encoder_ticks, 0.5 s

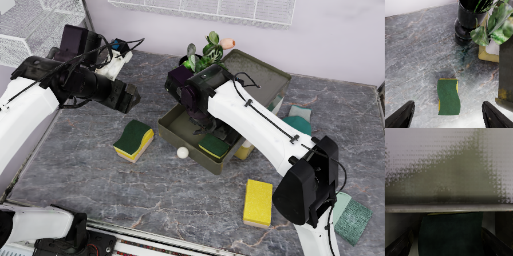R joints 53 125 125 -86 29 76, 327 -10 169, 42 -24 -87, -43 -90 4, 81. L joints -6 70 73 -53 7 9, 322 250 244, 60 -18 -77, -29 -96 0, 79. Camera -114 -21 765, 57 12 -81, 21 -98 1
2654,3471,3470,1071,2381,2915,81,1980,2850,2873,1449,2129,2146,79

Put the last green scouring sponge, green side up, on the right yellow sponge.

2656,3466,3498,1053,2384,2917,49,1980,2850,2873,1449,2129,2146,60
